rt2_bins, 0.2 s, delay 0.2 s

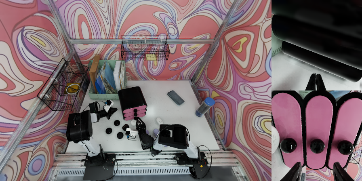R 240 44 95, 97 24 0, 0 4 100, 48. L 346 229 75, 51 -78 -36, -81 -58 12, 0. Camera -127 67 881, 64 -1 -77, -1 -100 0

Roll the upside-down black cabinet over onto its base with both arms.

0 128 128 128 128 128 128 128 128 128 128 128 128 128 255
